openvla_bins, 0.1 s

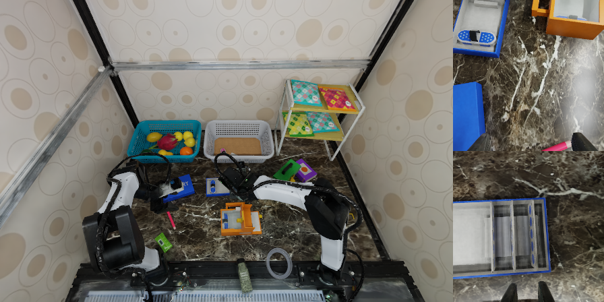R 65 168 903, 3 11 99, 100 -5 -2, 19. L -205 197 802, 63 40 66, 19 75 -63, 65. Camera 875, 0 -64 -77

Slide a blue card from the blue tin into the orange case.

128 128 128 128 128 128 49 128 128 128 128 128 128 180
